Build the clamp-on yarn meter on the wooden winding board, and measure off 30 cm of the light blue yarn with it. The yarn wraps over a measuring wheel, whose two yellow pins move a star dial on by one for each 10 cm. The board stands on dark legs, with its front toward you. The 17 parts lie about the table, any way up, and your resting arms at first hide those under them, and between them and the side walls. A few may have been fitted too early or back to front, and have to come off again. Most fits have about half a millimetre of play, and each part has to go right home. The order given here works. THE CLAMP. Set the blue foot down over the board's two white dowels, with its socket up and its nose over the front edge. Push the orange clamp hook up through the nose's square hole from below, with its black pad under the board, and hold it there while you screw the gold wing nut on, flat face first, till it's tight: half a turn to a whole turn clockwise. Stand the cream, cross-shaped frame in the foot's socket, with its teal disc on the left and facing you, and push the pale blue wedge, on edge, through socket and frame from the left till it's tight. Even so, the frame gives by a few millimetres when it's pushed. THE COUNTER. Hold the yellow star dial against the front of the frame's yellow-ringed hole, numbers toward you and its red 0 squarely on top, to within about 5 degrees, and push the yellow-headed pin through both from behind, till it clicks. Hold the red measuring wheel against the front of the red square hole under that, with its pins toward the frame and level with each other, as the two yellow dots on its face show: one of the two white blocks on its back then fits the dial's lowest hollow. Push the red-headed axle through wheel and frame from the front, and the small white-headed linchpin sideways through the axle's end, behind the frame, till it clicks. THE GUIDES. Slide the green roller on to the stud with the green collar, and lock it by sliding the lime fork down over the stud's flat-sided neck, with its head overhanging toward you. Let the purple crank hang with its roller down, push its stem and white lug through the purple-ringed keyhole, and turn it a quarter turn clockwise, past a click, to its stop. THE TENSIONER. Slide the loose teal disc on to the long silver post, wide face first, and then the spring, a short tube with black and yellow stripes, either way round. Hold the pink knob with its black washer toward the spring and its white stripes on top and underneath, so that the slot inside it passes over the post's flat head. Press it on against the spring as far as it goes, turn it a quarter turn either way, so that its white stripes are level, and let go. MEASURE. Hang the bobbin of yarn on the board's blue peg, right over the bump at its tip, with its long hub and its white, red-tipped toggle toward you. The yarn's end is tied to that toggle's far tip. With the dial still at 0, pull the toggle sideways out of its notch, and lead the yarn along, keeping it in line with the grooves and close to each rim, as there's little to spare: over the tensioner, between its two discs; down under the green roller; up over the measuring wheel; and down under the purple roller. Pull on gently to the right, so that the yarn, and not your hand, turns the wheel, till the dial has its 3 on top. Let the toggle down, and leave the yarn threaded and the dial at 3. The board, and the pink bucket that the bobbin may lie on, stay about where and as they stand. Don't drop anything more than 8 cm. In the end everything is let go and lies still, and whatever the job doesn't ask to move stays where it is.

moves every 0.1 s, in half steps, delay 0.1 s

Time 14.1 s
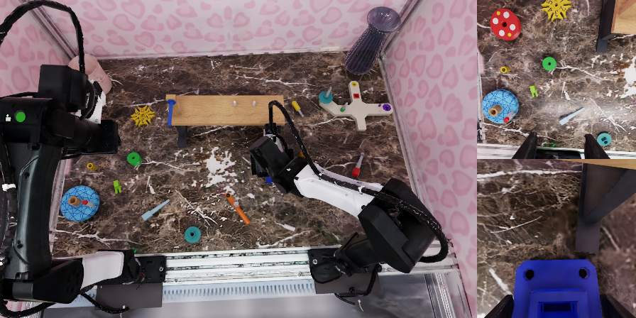C569 R520708332494583556599499513078 L421652319498596528600501504041

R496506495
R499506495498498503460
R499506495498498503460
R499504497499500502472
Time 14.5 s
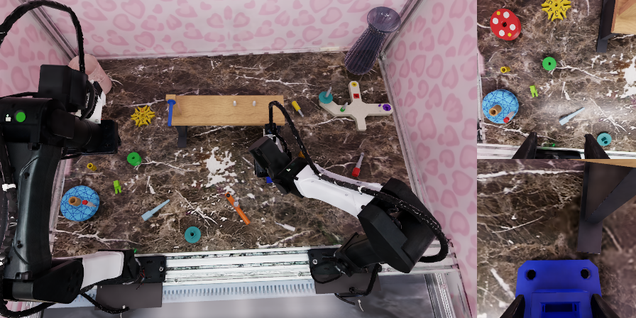C569 R520709332493583556599499514044 L421652319498596528600501504041

R499502497499500502487
R499502497499500502487
R499502497499500502487
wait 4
R500472500
R499444502
R495402509502502501490
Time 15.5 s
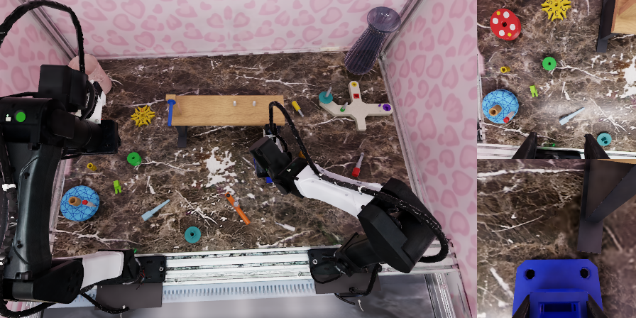C569 R521708331493584553599499514044 L421652319498596528600501504041

R489362519506502501490
R483334532512504503490
R488330530512506503490
R497340524508506498490
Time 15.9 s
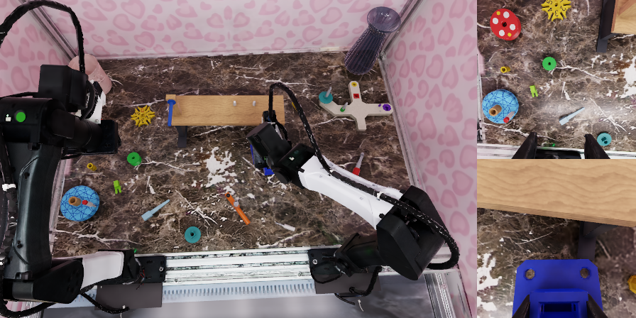C569 R516689336490582556599502514044 L421652319498596528600501504041

R505348519508508495490
R494368541510512495490
R480394563514514492490
R473450575514516492490
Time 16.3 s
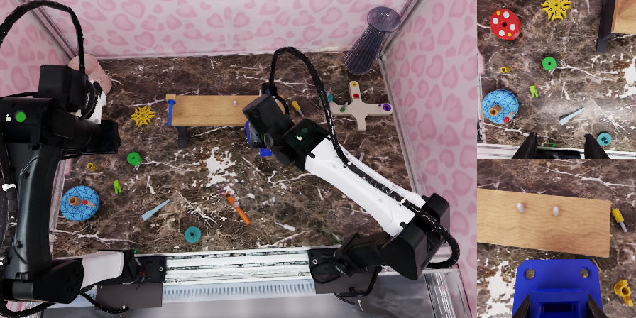C569 R511667343489579561599504512044 L421652319498596528600501504041

R472490577514518492490
R474504573516518493490
R469496577522518499490
R467482578526516504490
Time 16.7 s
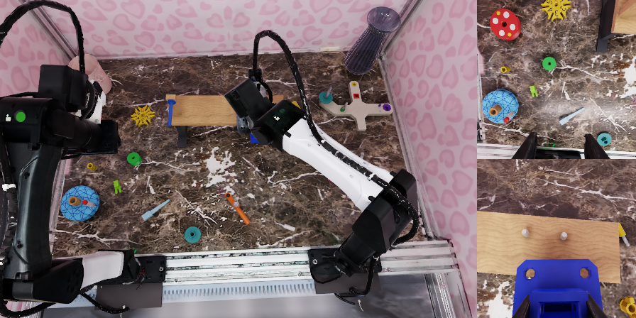C569 R505674353498579562600497507044 L421652319498596528600501504041

R471474571526516507490
R476470563526514507490
R485474547524512507490
R493478535520510505490
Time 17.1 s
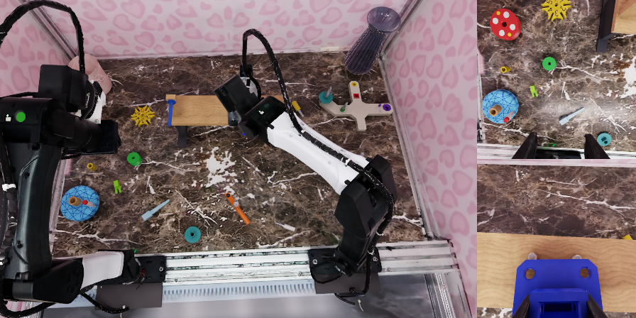C569 R502677359498576565600498505044 L421652319498596528600501504041

R497480528517510506490
R501486522514508504490
R503496518512508500490
R504498516512508500490
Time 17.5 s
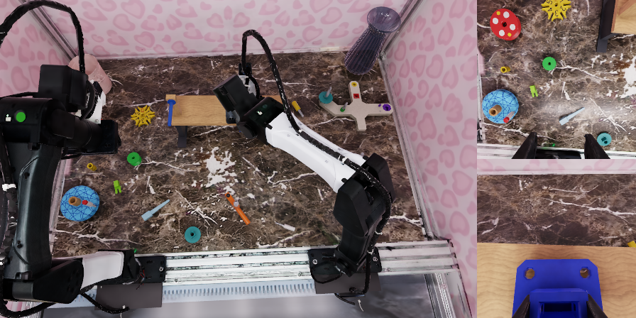C569 R501677361497574567600500504044 L421652319498596528600501504041

R504500516512508500490
R505500515509508501490
R502494515509508501490
R503494511507506500490
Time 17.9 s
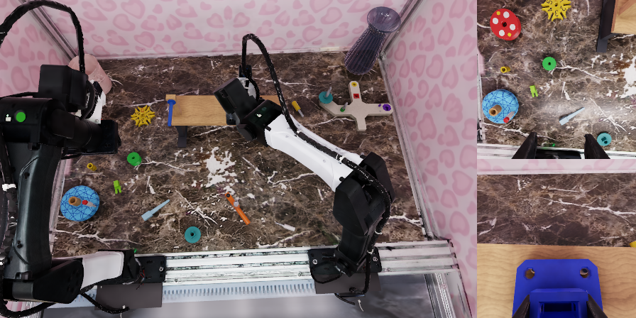C569 R501679361497573569600500503044 L421652319498596528600501504041

R503492511507506500490
R504494509507506500490
R504494509505506499490
R505494508505506499490
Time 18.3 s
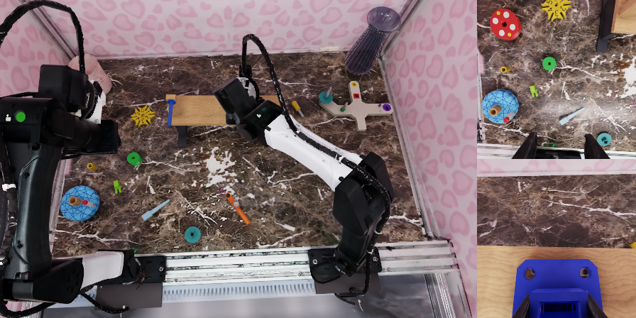C569 R501679362498572569600501503044 L421652319498596528600501504041

R505492508505506499490
R503492507505504499490
R503490507
R501488505
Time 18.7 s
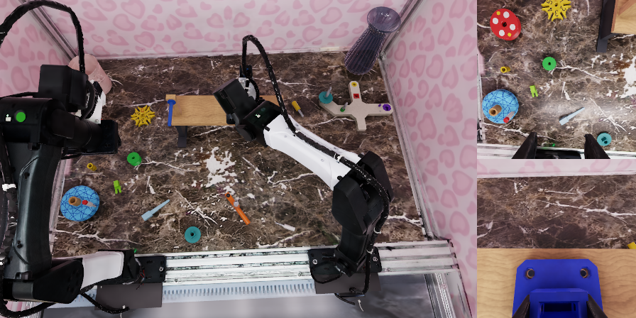C569 R501679362500571570600499501044 L421652319498596528600501504041

R500490504
R499490502
R497492501
R497492501
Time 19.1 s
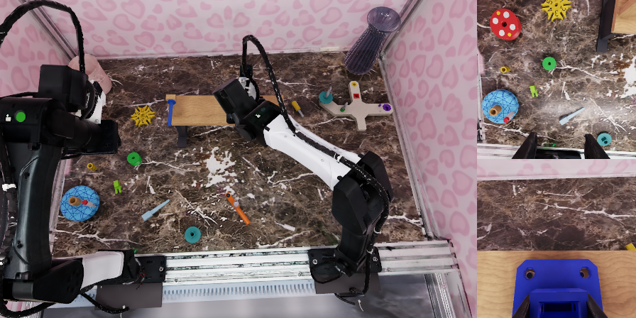C569 R502679363500571571600499500044 L421652319498596528600501504041

R499494502
R499494502
R498494499
R498494499
R500494500
R500494500
R500494500
R500494500
R500496500
R498496499
R500496500
R500496500
R497496498
R494498494
R496498495
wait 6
R498498496
R496498495501500498490
R498498496
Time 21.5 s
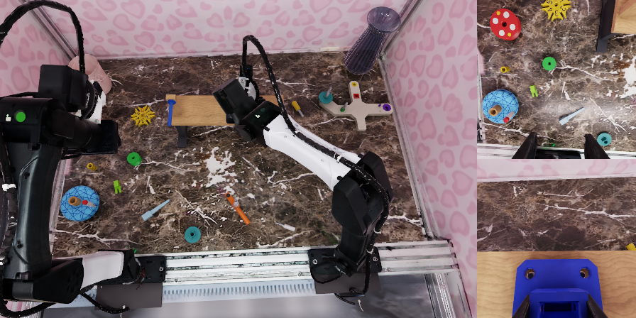C569 R501679363500570571600500500044 L421652319498596528600501504041

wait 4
R500506500
R501512498
R501516498
R501522498
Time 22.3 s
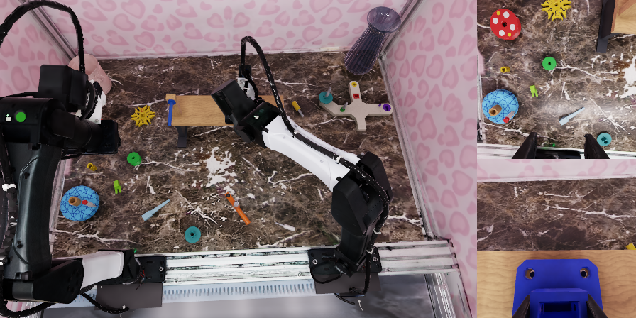C569 R501679362500570572600500500044 L421652319498596528600501504041

R503528495497500498490
R503530495
R503528495495500497490
R501530494
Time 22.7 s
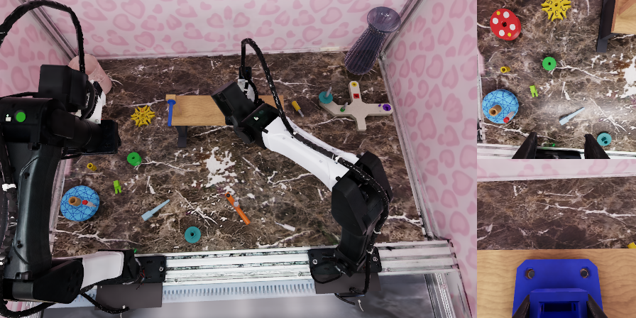C569 R501680362501570571600499500044 L421652319498596528600501504041

R502534497
R500540496
R500540496
R500536496495498497490
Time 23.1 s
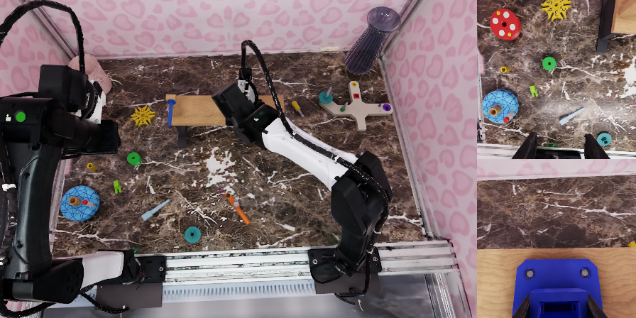C569 R501681362501570572600500499044 L421652319498596528600501504041

R500532496495498497490
R500530496496498495490
R500530496496498495490
R500530496496498495490
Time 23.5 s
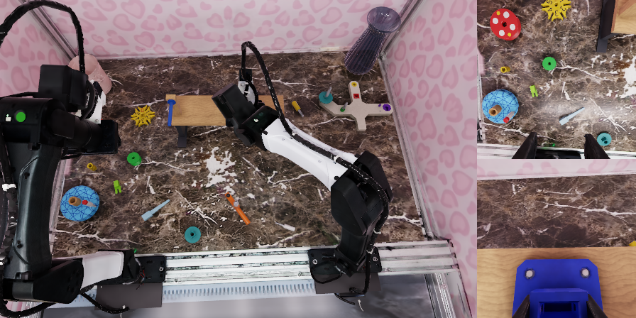C569 R501682362501570572600500499044 L421652319498596528600501504041

R500526496495498497490
R500522496495498497490
R500520496493498496490
R500520496493498496490
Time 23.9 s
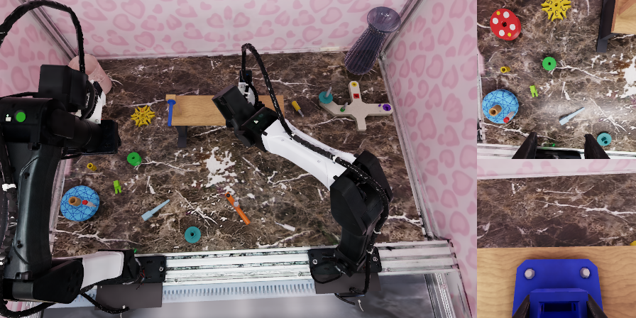C569 R501683362501569572600500499044 L421652319498596528600501504041

R500518496495498497490
R500514496
R500514496
R501506498498500499514
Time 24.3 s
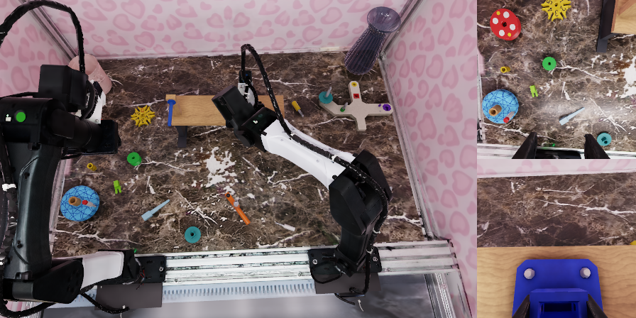C569 R501683362501570572600499499044 L421652319498596528600501504041

R500498500500500500511
R500482484500500500508
R501466468
R501458440494494499500
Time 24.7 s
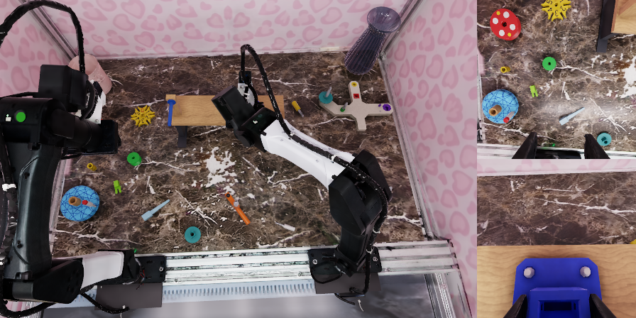C569 R501684361501571571600498500055 L421652319498596528600501504041

R507450423489488498500
R514444427489490498500
R511456420485486498500
R509476412479484496500
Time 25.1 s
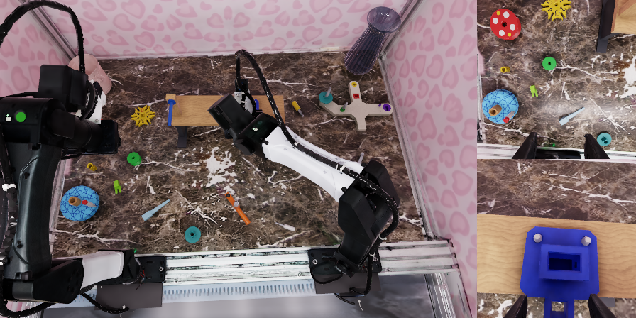C569 R500680349499576565599495508055 L421652319498596528600501504041

R506488413477482495500
R503502410475482494500
R498512412477484495500
R493518411477484495500
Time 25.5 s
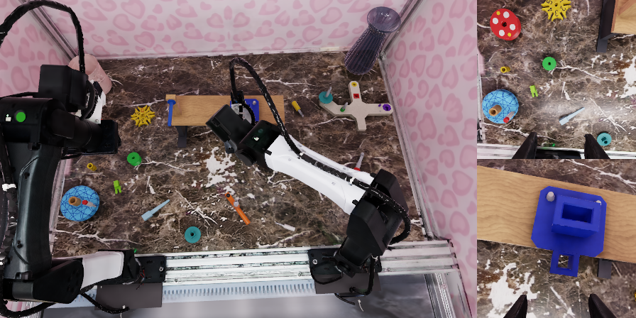C569 R499683336497584555598491520055 L421652319498596528600501504041

R491522410476484497495
R490520412476484497495
R493518416478486498500
R491518415478486498500
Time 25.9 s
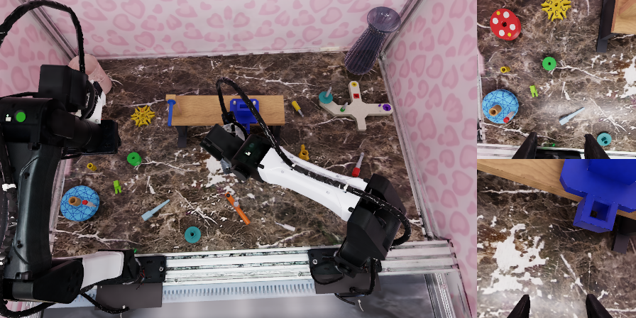C569 R496689324496589545595490530050 L421652319498596528600501504041

R489520414476486497500
R491520415476486497500
R491526415474484496500
R495530420473486495500
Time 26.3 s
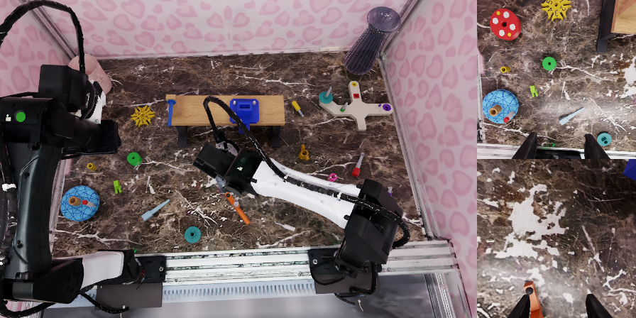C569 R493694311494594534591491540050 L421652319498596528600501504041

R497530428474486493500
R500522446480492495500
R509524454477490491500
R515522460476488490500
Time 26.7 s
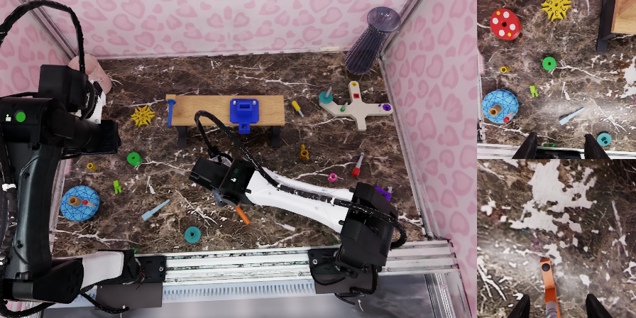C569 R491697302494597524588494547050 L421652319498596528600501504041

R518522462474488489500
R517516468478488489500
R516512474480490490500
R517508480482490491500
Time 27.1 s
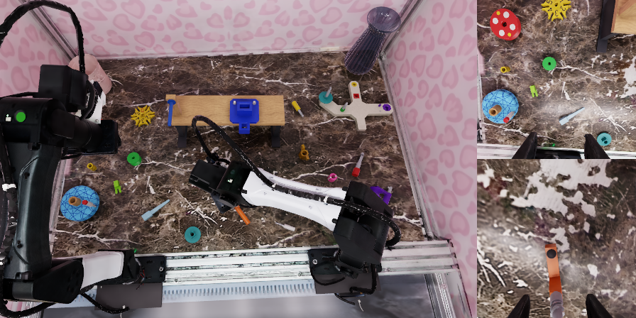C569 R493701298497599514585495552050 L421652319498596528600501504041

R517506480481490493500
R516502482481490493500
R516502482481488493500
R513500487485492493500
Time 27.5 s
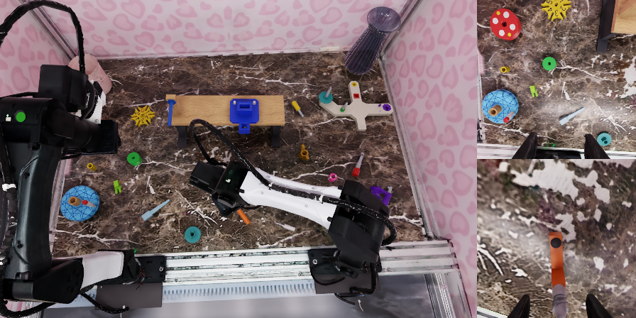C569 R494703295500600506582497557050 L421652319498596528600501504041

R509494494489494495500
R505490496494498499500
R503488499
R504488500
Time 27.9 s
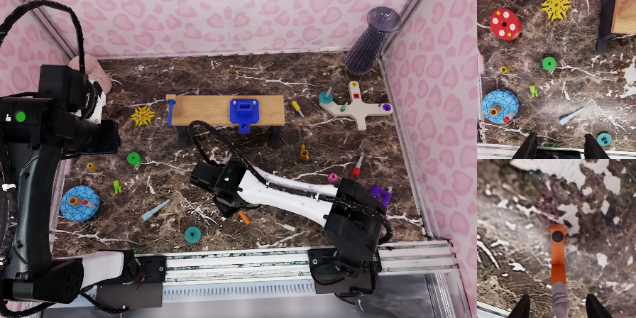C569 R495704294501600503581497559050 L421652319498596528600501504041

R503488502
R502488501
R501490503
R501494498
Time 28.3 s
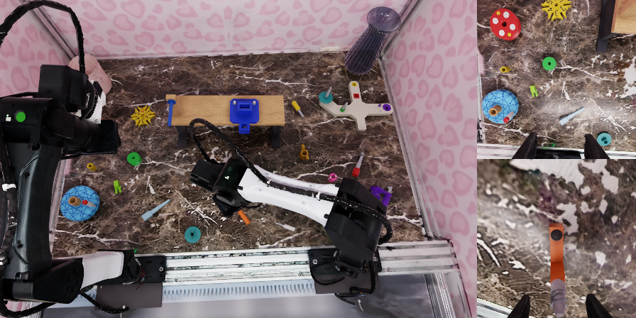C569 R495703294502600502581498559050 L421652319498596528600501504041

hold
hold
hold
hold
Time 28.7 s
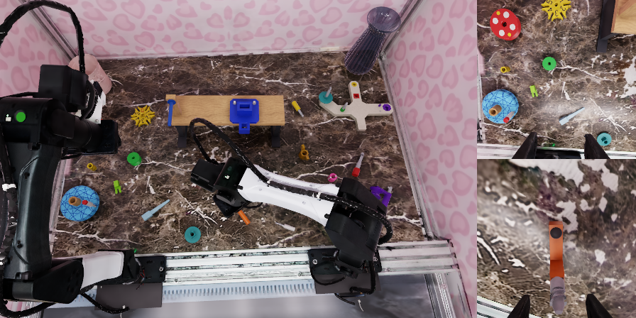C569 R495703294502600501581498559050 L421652319498596528600501504041

R499514502
R498526503501500503500
R499536502
R502540501
R500538500
R500536500
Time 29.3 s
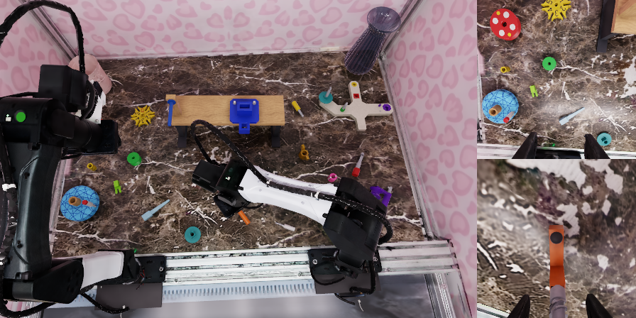C569 R495706294500600502581499559050 L421652319498596528600501504041

R500538500
R503542499
R504542498
R505538499
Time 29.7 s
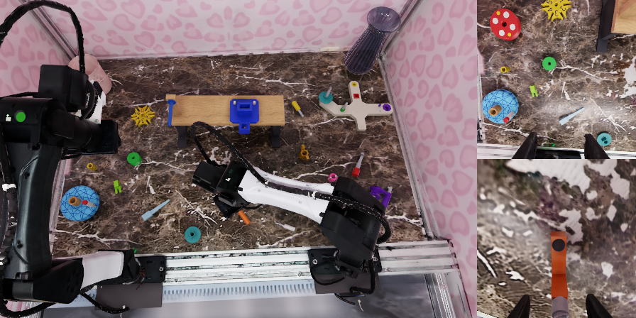C569 R495708294500600502581499559050 L421652319498596528600501504041

R505530499
R505524499
R507522497
R508524495
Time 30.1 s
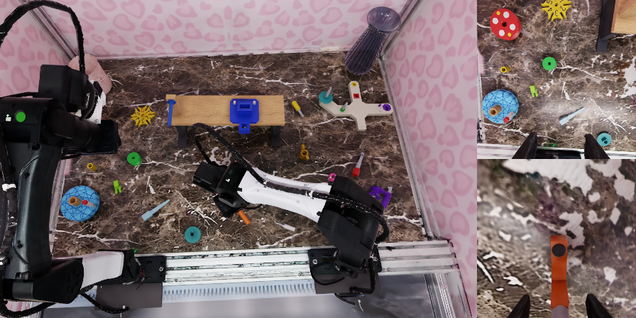C569 R494710294499600502581499559050 L421652319498596528600501504041

R507520497497500498460
R503512499498500499460
R500504500499500502476
R499500502500500500491
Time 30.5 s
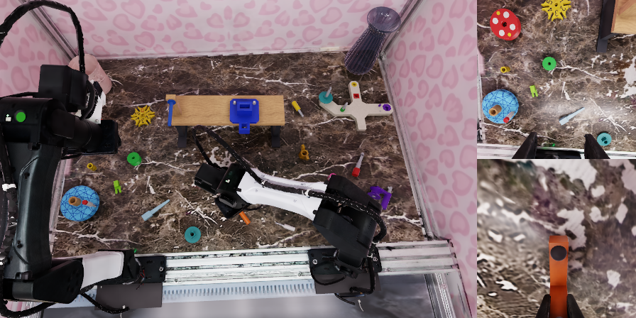C569 R495712294501600501581499559015 L421652319498596528600501504041

R499500502500500500492
R500500500500500500492
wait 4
R501472503501502503490
R502444504
R509434512501512505490 L526512492506502494508
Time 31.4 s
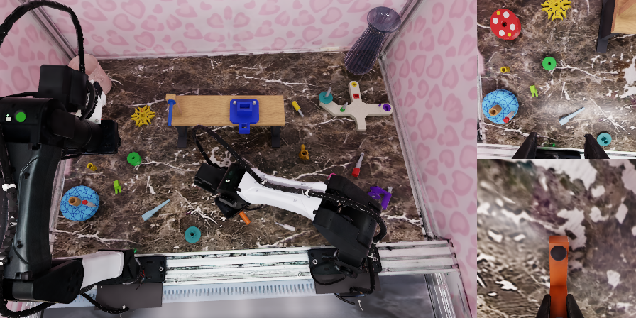C569 R496712294501600500581499559015 L421652319498596528600501504041

R511426521504522509490 L553524486510502487508
R515426525504528512490 L575530480518502483500
R510440518503524511490 L556508492519498484500
R510446518504524512490 L557504499525496482500
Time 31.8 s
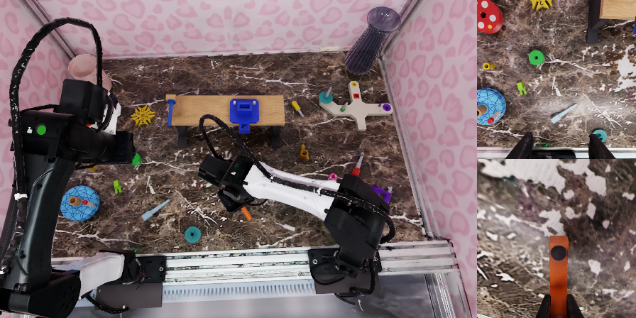C569 R498706298499600501586501551015 L430658314504596529600496499048

R510448518503526514490 L563510504525494482500
R514444523505530515490 L579524494524496480500
R511452513504524512490 L556508501520494482500
R514456516503526511490 L552504506523490481500
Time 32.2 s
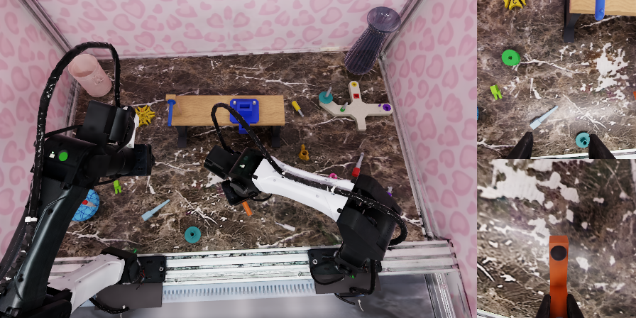C569 R499701302494600503592504540015 L441663311512593535599489496048

R517460515503528511490 L561508507526490481500
R521456520503532514490 L578520496524494480500
R516458512503524511490 L555506503522492483500
R514456516504526512490 L551500512525488482500
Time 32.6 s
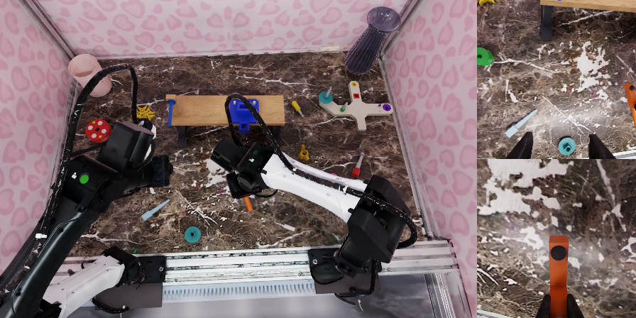C569 R502698305491599505596508528015 L451668308519589541598482494048

R513458517503526514490 L557504511526488481500
R515454521505530515490 L573516500527492479500
R512458514503524514490 L552504506523492481500
R514458516504526512490 L554498512524488480500
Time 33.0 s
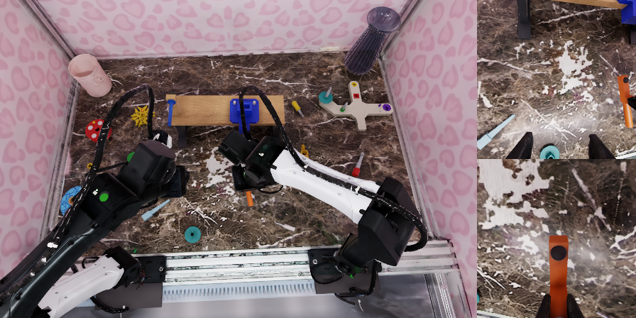C569 R504695308487599507598511517015 L461674305525585546597476491048

R516460517504528512490 L560498513526488476500
R518456520505532515490 L575510504529490476500
R514460516504524512490 L554502507522490479500
R513458517506526513490 L555494513526488476500
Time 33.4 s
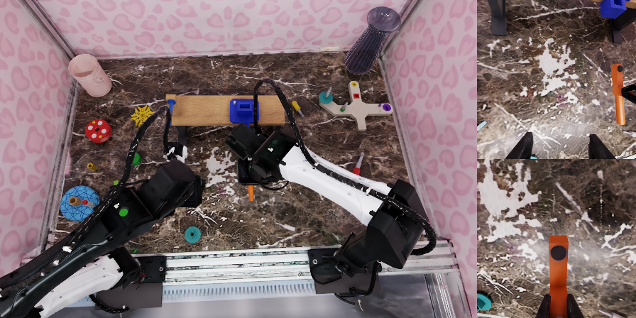C569 R507692311485598510599515504015 L471679302531580551595471489048

R513458517505526515490 L563492515527488474500
R514452523507530516490 L578506503527490474500
R510456518505524515490 L558500509521490478500
R505466510505516510490 L558500512522488476500
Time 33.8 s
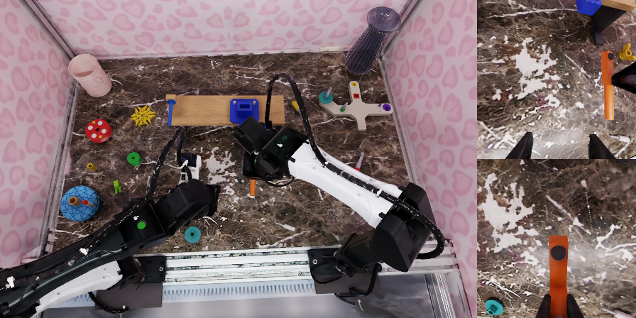C569 R509689314483598512598518492015 L481683300537573557592465486048

R498472503505508508490 L565498512524488472500
R497474501505506508490 L575506504526492473500
R497474501505504508490 L560500506521492478500
R497474501505504508490 L551490512520490475500
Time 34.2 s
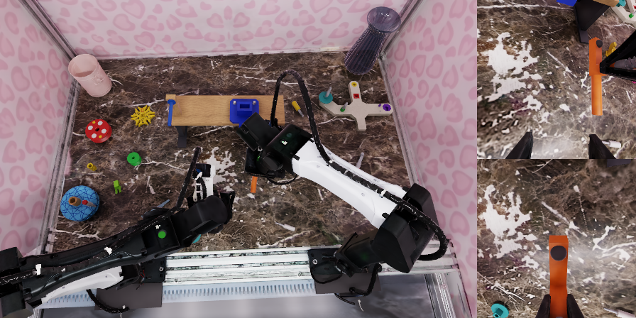C569 R510688315482597513597520489015 L491688298542565563590459483048

R497476501506502506490 L547482515520488475500
R497482501504502505490 L544490508518490478500
R497490501 L538492507515492483500
R497496501 L530488509512492484500
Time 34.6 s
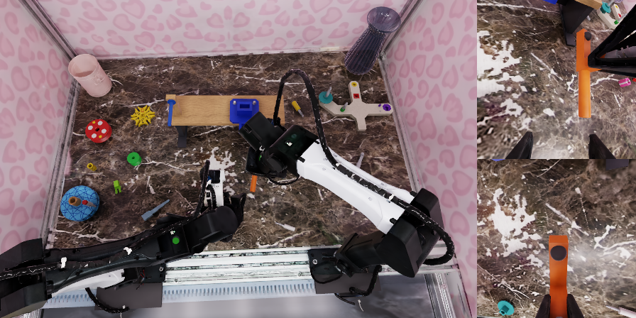C569 R510686315480597515597522488015 L496689297545559567587455481048

L524486510512492484500
L521490508511492486500
L517494506510494487500
L517494506509494489500
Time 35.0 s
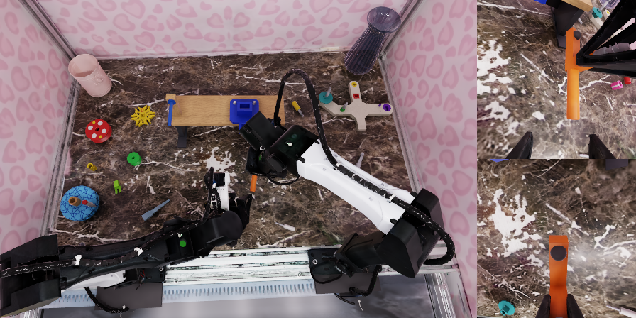C569 R510686315480597515597522488015 L500690297547555569585451480048

L517494506509494489500
L513492506508494491500
L506490506507494493500
L500488507506494494500
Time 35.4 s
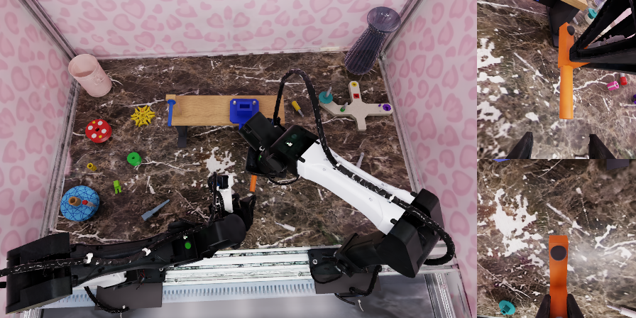C569 R510686315479597515597522488015 L502690297548553570584450480048

L499490509505494496500
L500490507505496496500
L500492507505496496500
L499492506502496497500
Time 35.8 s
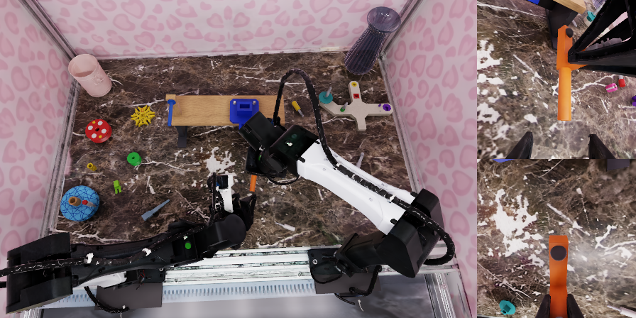C569 R509685315479597515597522488015 L502689298548551571584449480048

L498496503
hold
hold
hold
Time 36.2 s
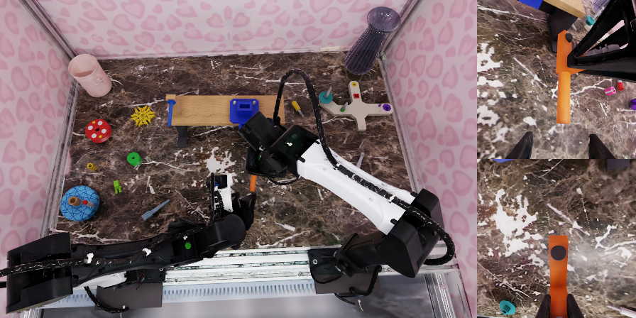C569 R509685315479597515597522488015 L502689298548551572584449481048

hold
L508504510
L516508519500502500500
L516508519
L521504520
L524494519500506496500
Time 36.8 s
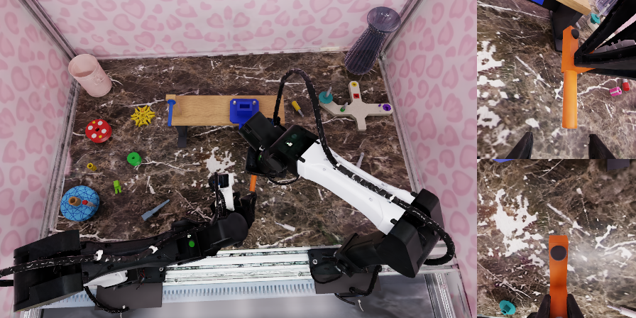C569 R509685315479597515597522488015 L503692300546552572585450482048

L525494520500506496500
L523490516500506496500
L524490515501506494500
L526490516502506497500
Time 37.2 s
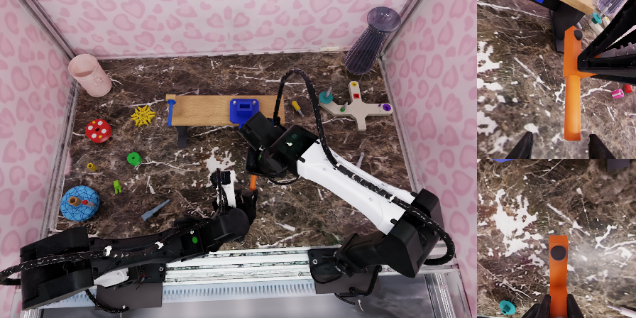C569 R509685315479597515597522488015 L504693301547552572584449482048

L525494517502506497500
L524494519502506497500
L519490514502506497500
L519486511502506497500
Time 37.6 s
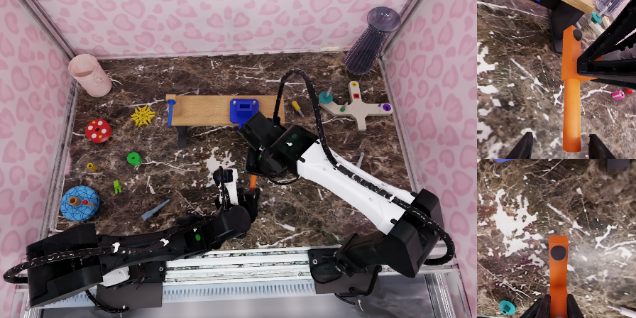C569 R509685315479597515597522488015 L505695303547552572584449481048

L517484506502506497500
L516486508
L515488507501504498460
L515488507501504498460
